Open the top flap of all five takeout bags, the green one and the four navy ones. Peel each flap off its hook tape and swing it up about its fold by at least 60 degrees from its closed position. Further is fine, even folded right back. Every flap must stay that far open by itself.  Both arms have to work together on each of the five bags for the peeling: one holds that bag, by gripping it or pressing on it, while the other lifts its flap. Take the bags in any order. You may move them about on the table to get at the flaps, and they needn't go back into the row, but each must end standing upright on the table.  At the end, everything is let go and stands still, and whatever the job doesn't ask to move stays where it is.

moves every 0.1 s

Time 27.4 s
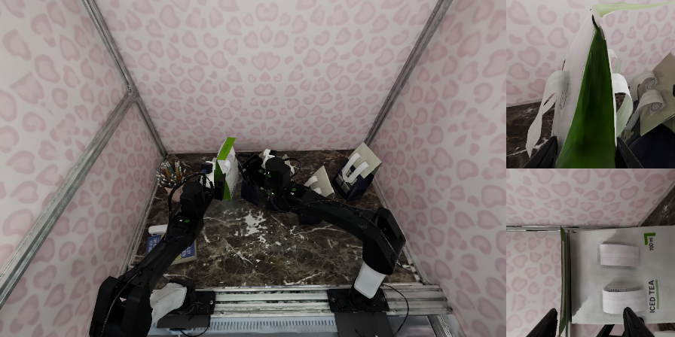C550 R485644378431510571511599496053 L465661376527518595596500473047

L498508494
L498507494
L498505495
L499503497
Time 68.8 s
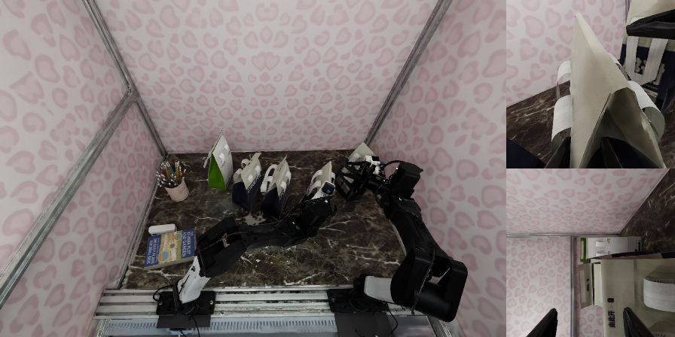C550 R578650371422508563509600497053 L561674364539522589588520457025

L485488507504495505500
L487476501505496501500
L487475498505496501500
L485475491505496499500
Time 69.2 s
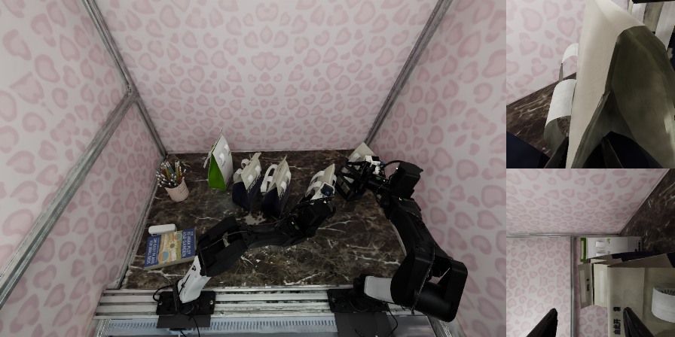C550 R578650371422508563509600497053 L559679365537526589587525457025

L484472484505496498500
L484471473505494495500
L488466467505492492500
L492463470505493491500
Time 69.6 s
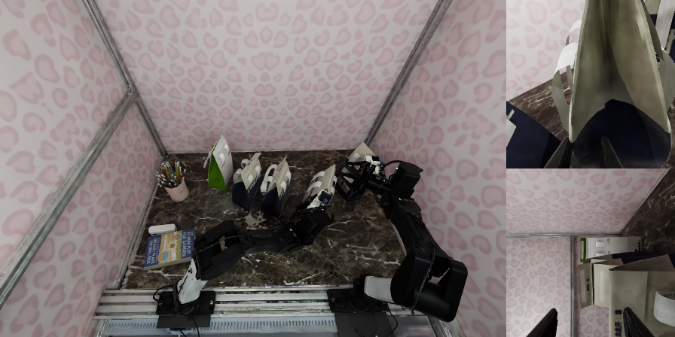C550 R578650371422508563509600497053 L556681358534527590587529459025

L498465478504487485540
L500470486503483483540
L500472492503483483540
L505478492503483484525
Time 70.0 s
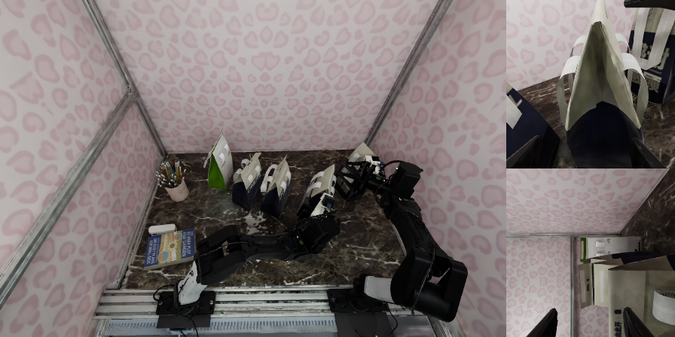C550 R578650371422508563509600497053 L558677353527523594593520469079

L504486492502484487516
L503487493502485488500
L502486492502487489500
L501484492502488490500
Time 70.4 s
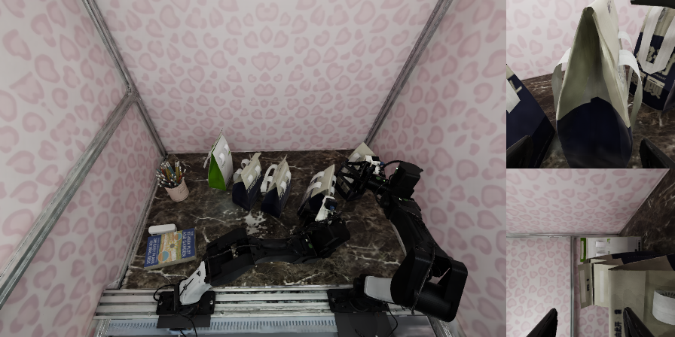C550 R578650371422508563509600497053 L560679352518522596597513479088

L502483493502488490500
L503485492502489490500
L501486492502490491500
L499487493502492493500
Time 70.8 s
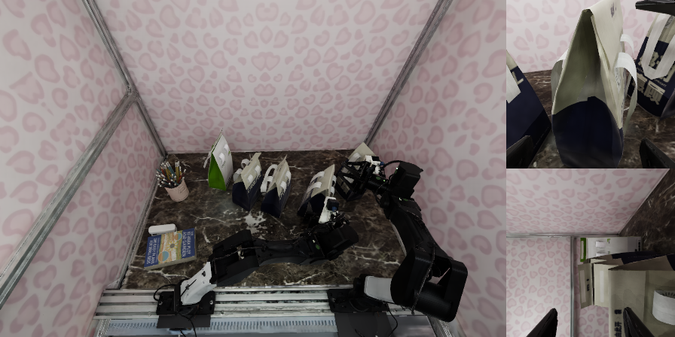C550 R578650371422508563509600497053 L561679351512522597599507486088

L498485494503494495500
L498483496503495496500
L499482496504496496500
L500482496504497496500
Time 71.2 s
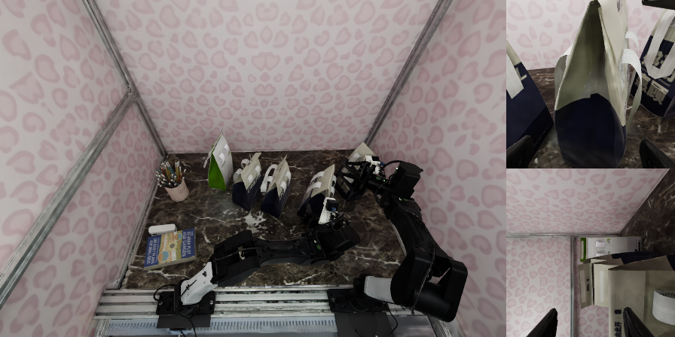C550 R578650371422508563509600497053 L561680351510522597599506488088

L500482496504497496500
L501483496503498496500
L501486498502498496500
L500490499501499497500
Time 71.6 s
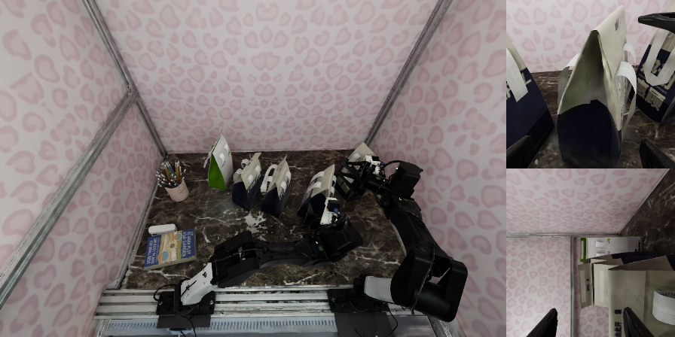C550 R578650371422508563509600497053 L561676349508519598599504491088

L499495501
hold
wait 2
R504500497500503500500 L498499498500504500500
R507501495500505500500 L498500496500508500500
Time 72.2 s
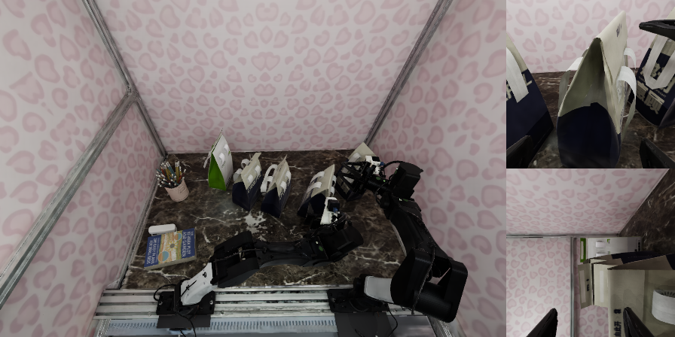C550 R578651371423508563509600497053 L561676350508519598600503491088

R514501490500510500500 L494500493500515501500
R520500487500513500500 L494493491500521500500
R523500485501515500500 L495484490500525497500
R524499486501516500500 L498478490501528495500
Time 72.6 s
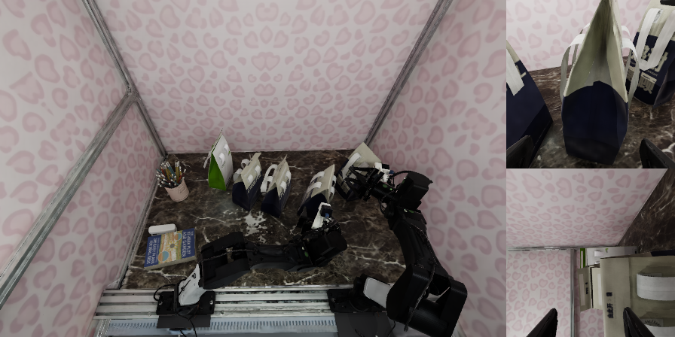C550 R583651367431509572508600495053 L557680346522521595597506477088

R519500489501513500500 L507480505501521495500
R516499493501511499500 L514486521502514497500
R510499498501507499500 L520492531501509498500
R506501501500504500500 L521497533501506500500
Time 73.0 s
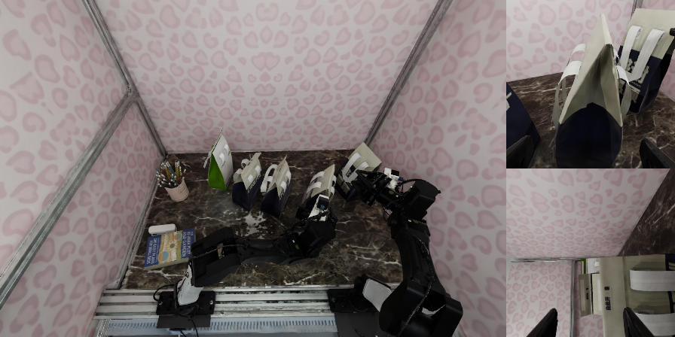C550 R588651363440508579508600496053 L559674351536519591593500463088

R503502502 L519506525501505502500
R502502502 L515513517500505503500
R502501501 L510514509500505503500
R502501501 L508510506500504502500
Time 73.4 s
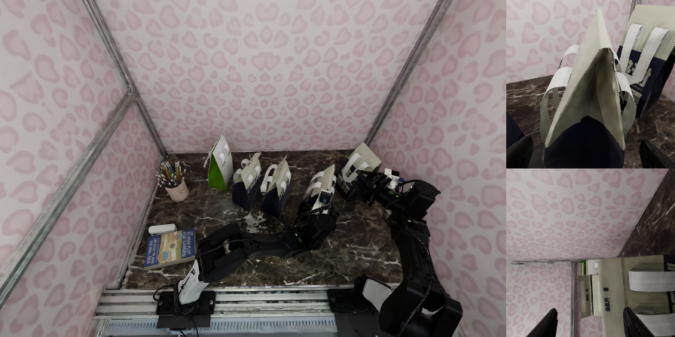C550 R588651363441508580507600495053 L562676356537520591592501462088

R502501501 L506505505501503501500
L505504505
L504503505501502501490
L504504505500502501490
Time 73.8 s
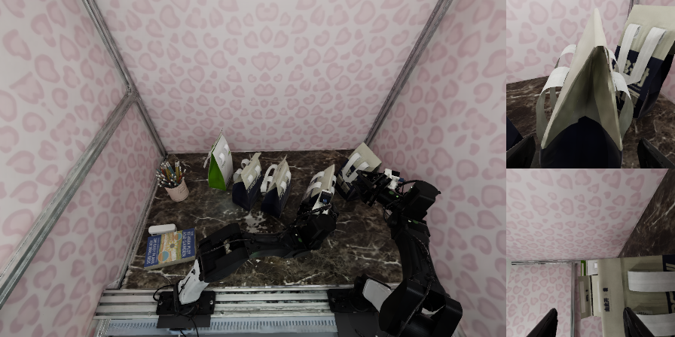C550 R589651363441509580507600495053 L562676356538519590592501461082

L504504505500502502481
L504504505500502502481
L503504504500502502481
L502504502500502502481
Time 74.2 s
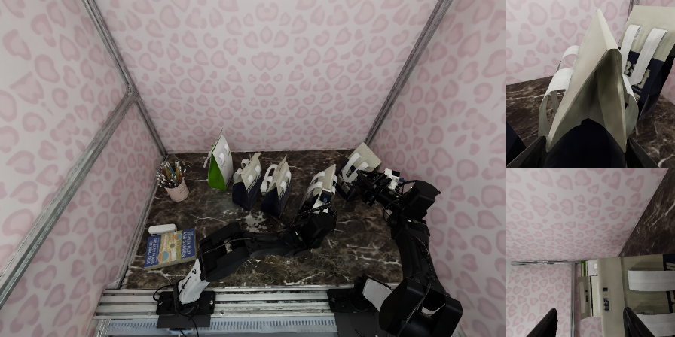C550 R589651363441508580507600495053 L563676357539519590592501461065

L501504501500501501490
L501504500500501501490
L501499500500501501490
L500493500
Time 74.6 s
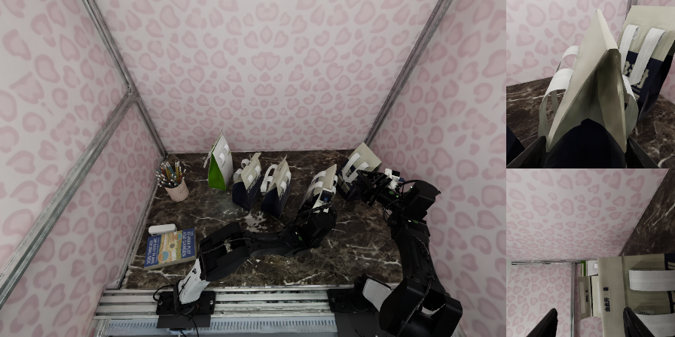C550 R589651363441508580507600495053 L563676357539519590591502460065

L503488502
L505485504
L506483504
L505486504
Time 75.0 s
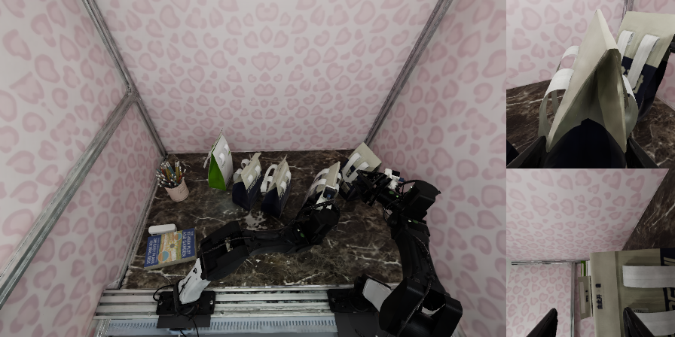C550 R589651363441508580507600495053 L566673358541519589591502458065

L503490503
L503494504
L504495504
L505495505
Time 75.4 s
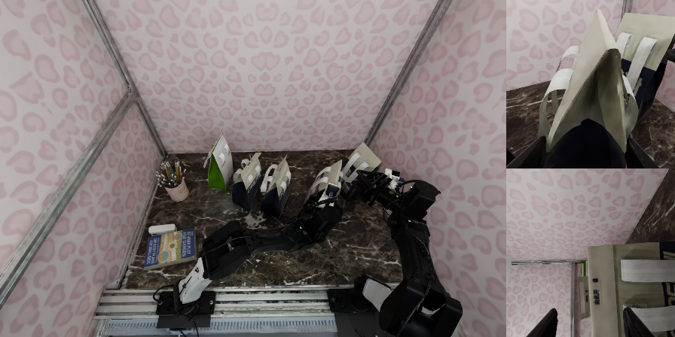C550 R589651363441508580507600495053 L568672360541520589591502458065

L504494504
L501493502
L499493501
L498492500
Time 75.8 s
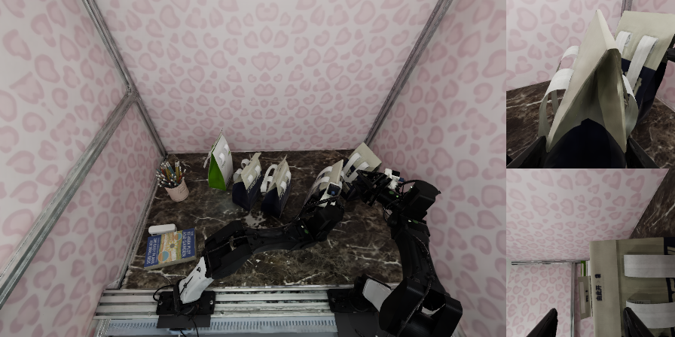C550 R589651363441508580507600495053 L569673360541520589591503458065

L498492500
L498492501
L498492501
L498492500
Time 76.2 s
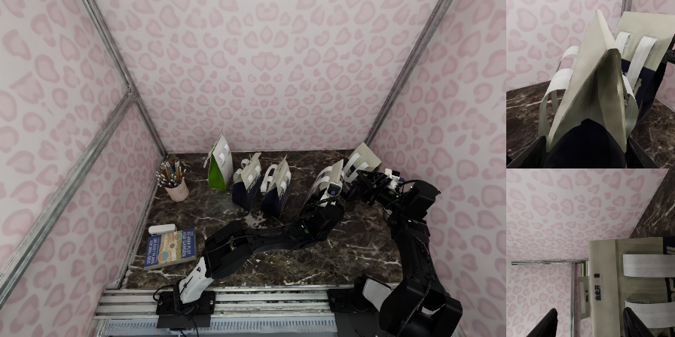C550 R589651363441508580507600495053 L569672360541520589591503458065

L498494500
L498495500
L498495500
L498495500
L498495500
L499495500
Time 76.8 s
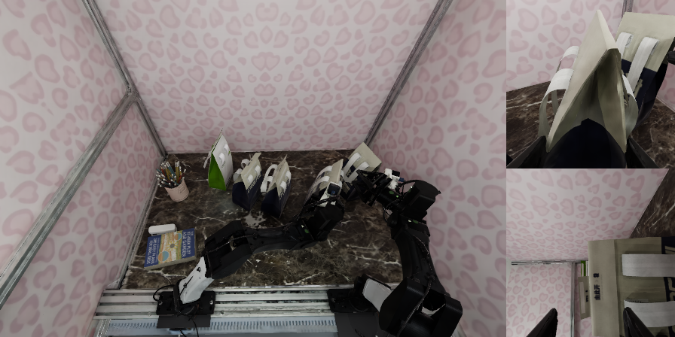C550 R589651363441508580507600495053 L569672361540520589591503458065

L499495500
L499495500
L500496499
L500496499
L500496499
L500496499
L500496500
L500496499
L500497499
L500498499
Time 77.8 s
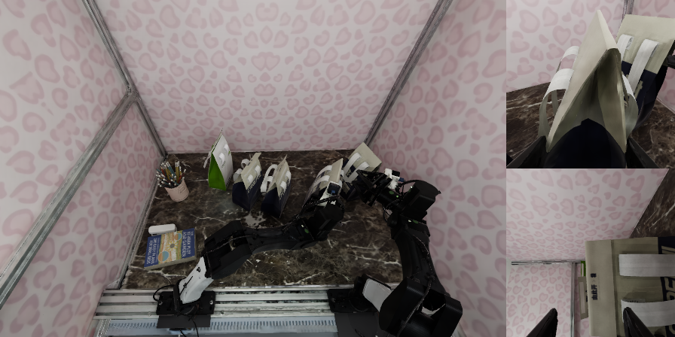C550 R589651363441508580507600495053 L568671361540520589591503459065

L500499500
hold
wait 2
R492505505
R484510510
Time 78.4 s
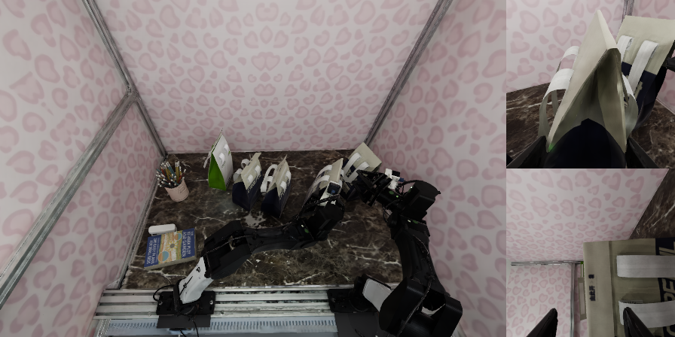C550 R589652364442509581507600495053 L568671361540520590591503459065

R478512514
R474509516
R476502516
R478498515503502499500
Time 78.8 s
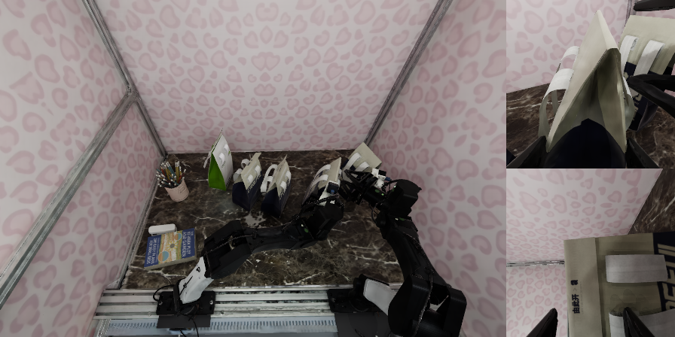C550 R581656368441510580508599493053 L567671362537520591592503461065

R483495512502502499500 L503500498
R487494508 L505500496
R490488504 L508500493499503499490
R491482503 L509499492500504499490
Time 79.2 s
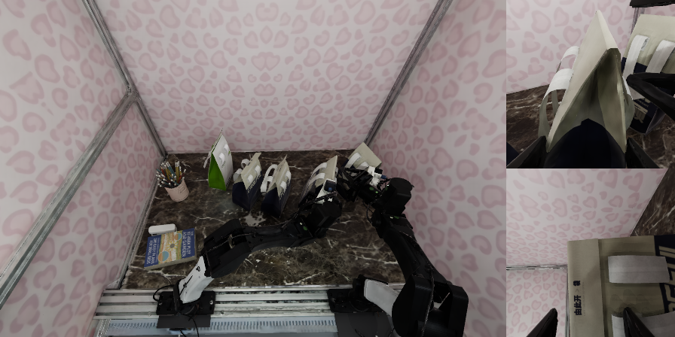C550 R579656370443510582509599494053 L565671364535520592593504464065

R492477502 L509499492500504499490
R493475500 L507499493500503499490
R498478497 L502499498
R502477494501497501500
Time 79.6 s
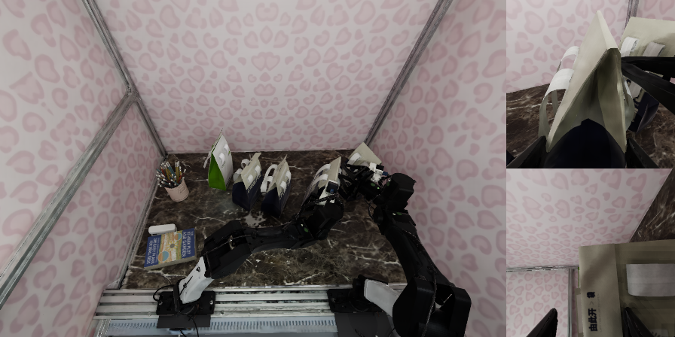C550 R579652371444511582508599493053 L567671362538519590592502461065

R505475492502497501500
R506473490503496500500 L499503500
R504469492503497500500 L497504502
R501465494504497499500 L495505504499498502490
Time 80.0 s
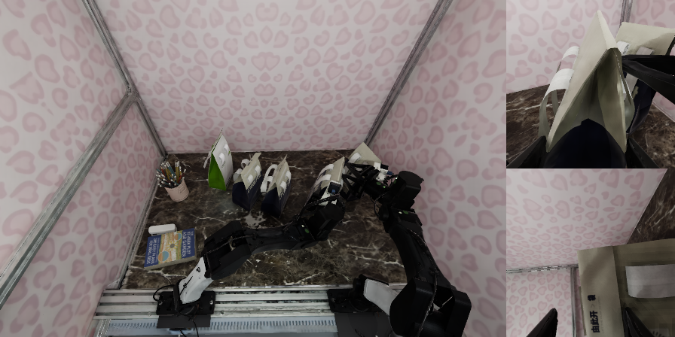C550 R581649370443512581506599489053 L569669360541518589591500458065

R494462497506497498500 L493507505499497503490
R489460499507497498500 L493510505499497504490
R487457500507498498500 L494513504499498505490
R486454501508498498500 L496515504498499505490
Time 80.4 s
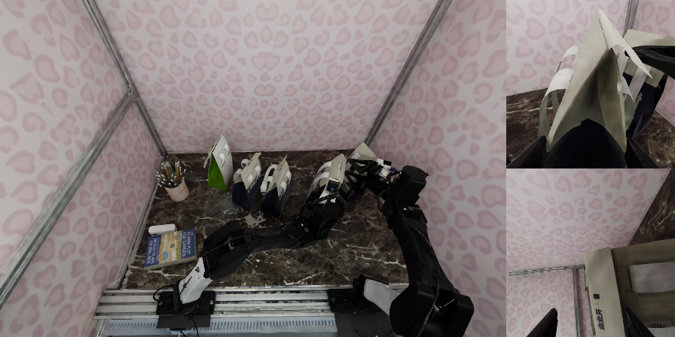C550 R582645370443513581506599488053 L568667361539516591592499461065

R489459500508496492500 L501514509498501505490
R497474498506496487500 L503509517499501503490
R505489499504496482500 L506503530
R509500499503495478500 L507498544
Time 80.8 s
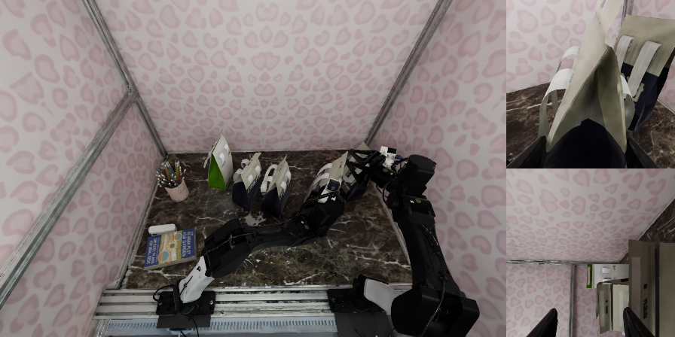C550 R580634371442513580519598497053 L569670365541521589591503458065

R508503498501495482500 L505496540
R509506498502494480507 L505496541
R510506498503493479507 L508496540
R508504498503493482500 L510496533
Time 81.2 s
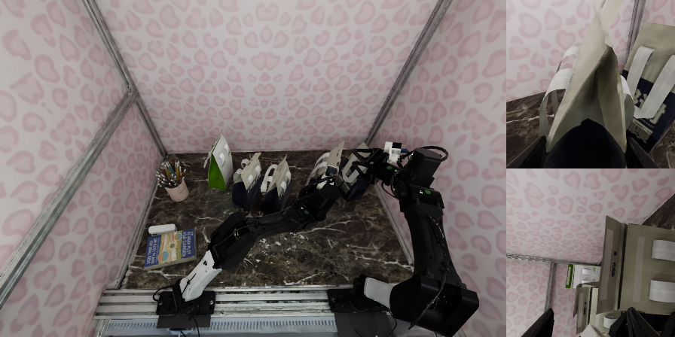C550 R585636372444522579535594499059 L569669376539521590591503460065

R511505498503492480500 L507509532
R512507498503492478500 L505521530
R516507500504491475500 L506526523
R517509500504491474500 L505527516
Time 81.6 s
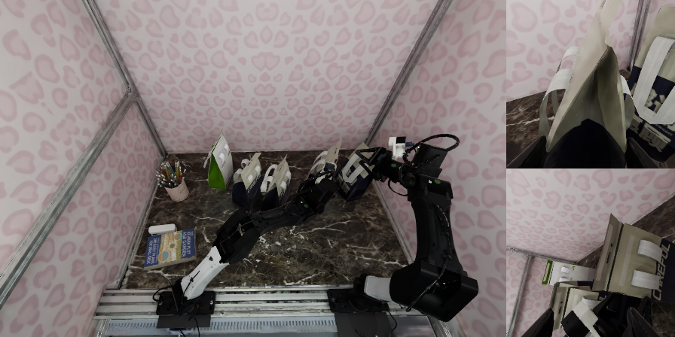C550 R592638374446533577556583504059 L571675384539523589591503459065

R518511500504492474500 L504513509503500497490
R519512500504492475500 L503511507503500498490
R520511500503493475500 L502510507
R520510501503493476500 L501510507
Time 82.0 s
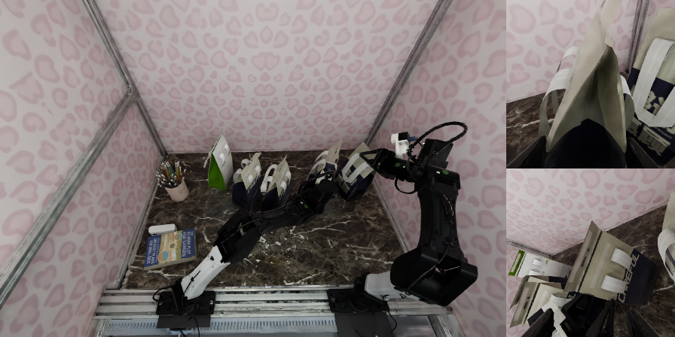C550 R599642376451543576573567510059 L572675385540522589591503459065

R519509501503493476500 L500510506501499498525
R519509501503493477500 L500510506501499498525
R518508501503494478500 L499509503501499499518
R518507501503494479500 L497506500
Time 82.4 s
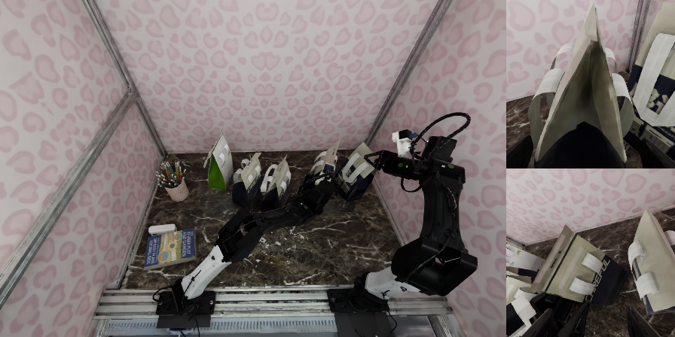C550 R606645378458551575586549515059 L572678386540521589591503459088

R518506501503494480500 L495501492
R518505502503494481500 L493496485
R517505503502495482500 L489489474
R516505503502495483500 L486475467503499496500
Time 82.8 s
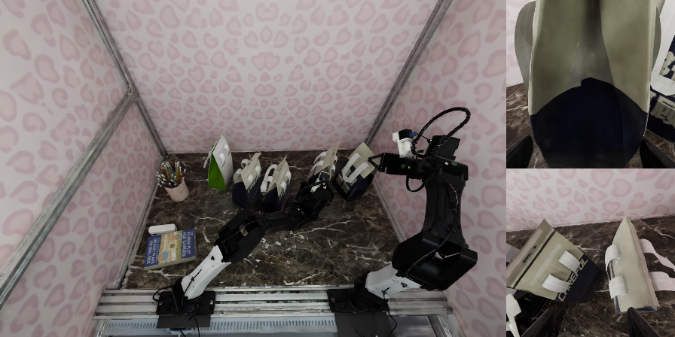C550 R612648379465556575593532520059 L568690382538528588591508459088

R514504502502495484500 L494460457504502492500
R514503502502496486500 L505452452506505489500
R510501501501496489500 L509455458505505489500
R510500502501497490500 L511467460504505491492
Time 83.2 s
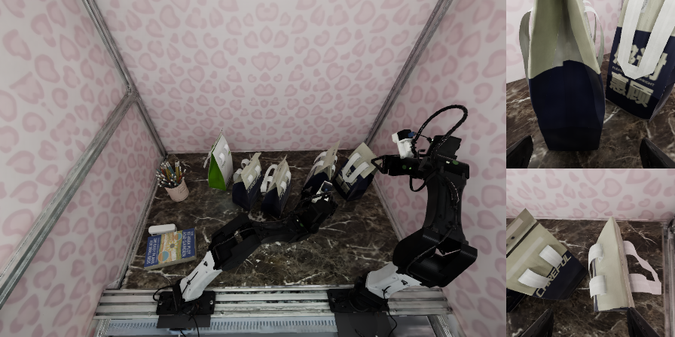C550 R616650380470559575595520523059 L568687370544525586588506453088

R509500502501497490500 L511475460503505493492
R508500501501497492500 L509477464503504494495
R508500502501497492500 L510475460502504493500
R508499503502497492500 L510470461503504492500
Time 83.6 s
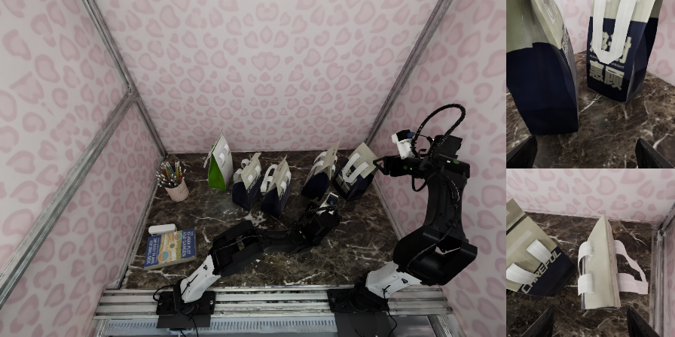C550 R619651380474561574596511525059 L573690358550526583584507447081

R507499503502498493500 L508469463503503492500
R505497502502498495500 L505468474502502492500
R504497502502498496500 L503469479502501492500
R504498502501498496500 L502470483502500492500
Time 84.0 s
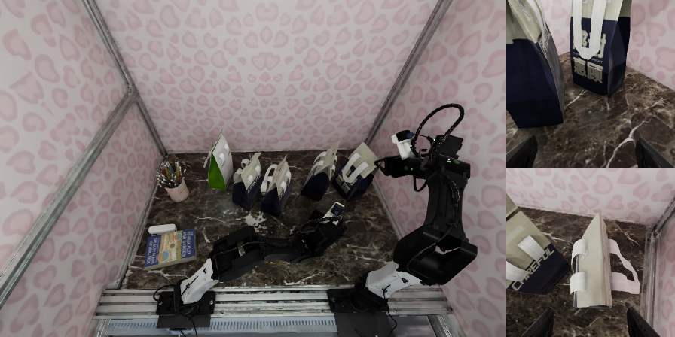C550 R621651380476562575596506526059 L576690350554525580582507443081

R503498503501499497500 L502471482502500493500
R503498503501499497500 L503472481501500493500
R502496503 L502472482501500493500
R502496503 L501473485501500493500
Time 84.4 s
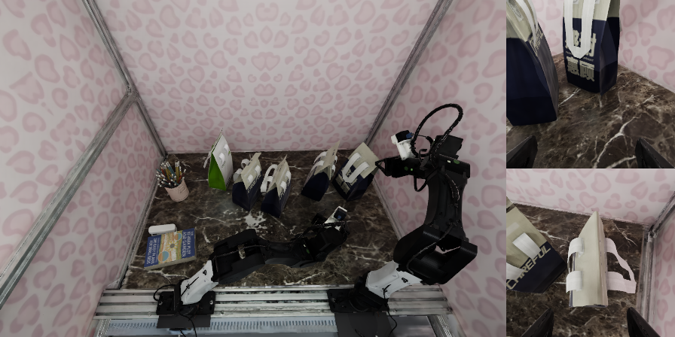C550 R622652381477563574596503527059 L577690345556524579581507441081

R501496503502499499500 L500473487501500493500
R502496503502499498500 L500472487501500493500
R502496503 L500472486501500493500
R501497502 L500471488501499493500
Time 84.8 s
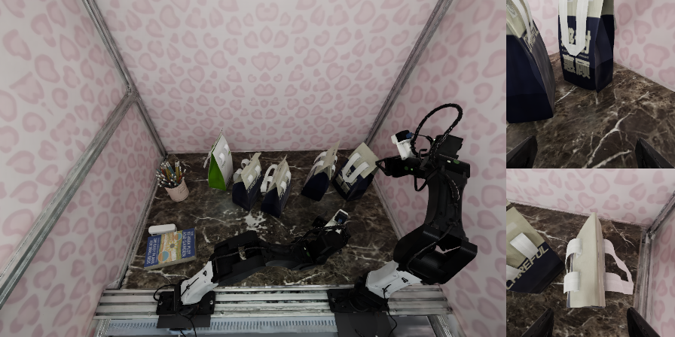C550 R622652381478563575596501527059 L578691343557524579580507440081

R500497501 L499470491501499493500
R500497501 L498470494501499493500
R500497501 L498470496501498493500
R500497501 L498470496501498493500
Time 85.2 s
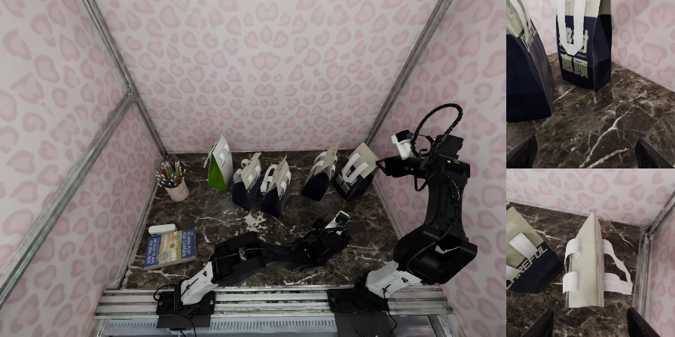C550 R622652381479563575596500527059 L578691342557524579580507440081

R499497501 L498470496501498493500
R499497501 L498473496500499493500
R499497501 L499481497500499495500
R499498501 L500494498
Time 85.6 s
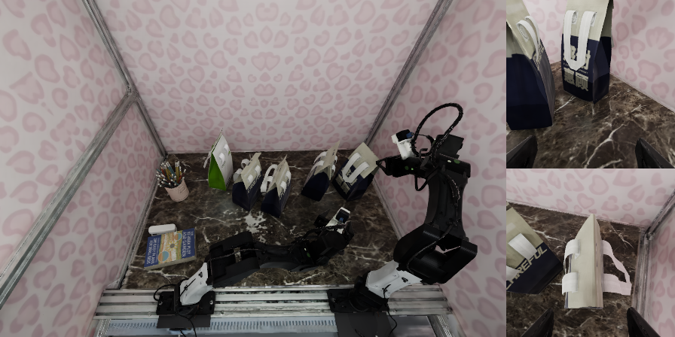C550 R623652381479562575596500527059 L577682341558519579581502441081

L501504500
L501507500
L501506500
L501506500
L501506500
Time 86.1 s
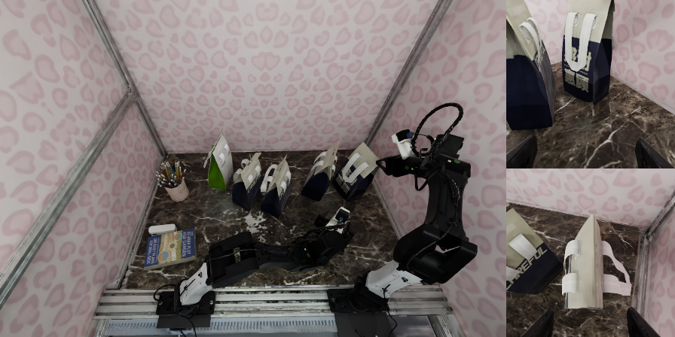C550 R623651382478562575596500527059 L577682341557519580581501442081

L501506500
L501506500
L501506500
L501506500
R498509510 L501506500
R496518519 L501505500
R495526527 L501505500
